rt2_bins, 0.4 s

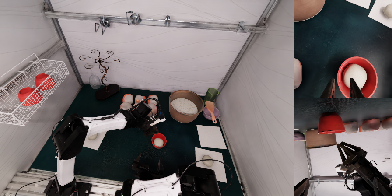R 145 -73 139, 95 -13 -28, 16 98 9, 94. L 320 -96 106, 17 -67 -72, -92 -37 12, 25. Camera -91 -58 804, 69 4 -72, 10 -99 4

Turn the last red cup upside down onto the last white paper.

0 128 128 128 128 128 128 1 131 123 108 128 128 128 191
